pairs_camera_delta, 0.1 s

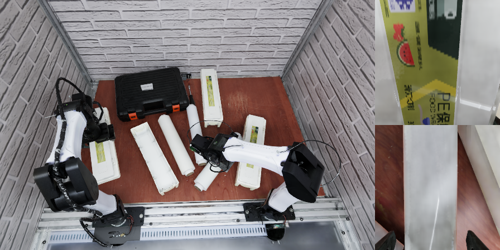R 145 144 861, 24 20 95, 78 55 -31, 75. L -355 71 809, -4 47 88, 94 -28 20, 88. Camera 878, 1 -51 -86

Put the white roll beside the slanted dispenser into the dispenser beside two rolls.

R: position x=+0 y=+10 z=+18 rotation rx=-0.6 ry=-0.1 rz=-1.4 | L: position x=+0 y=+0 z=+0 grip=-41
